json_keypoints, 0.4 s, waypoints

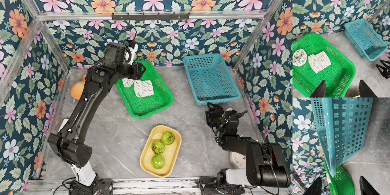R 365 -293 106, 90 19 -39, -38 -6 -92, 58. L 434 73 362, 61 -53 -60, -45 -85 28, 51. Camera -87 50 965, 53 -1 -85, -2 -100 0
{"right": {"points": [256.7, -316.2, 152.3, 379.8, -291.0, 141.7, 350.1, -295.8, 70.1]}, "left": {"points": [361.7, 136.4, 434.0, 418.3, 43.3, 372.4, 450.5, 103.4, 352.2]}}

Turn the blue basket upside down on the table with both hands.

{"right": {"points": [311.0, -309.0, 153.0, 434.2, -284.1, 142.3, 404.4, -289.1, 70.6]}, "left": {"points": [361.7, 136.4, 434.0, 418.2, 43.0, 372.5, 450.6, 103.7, 352.1]}}
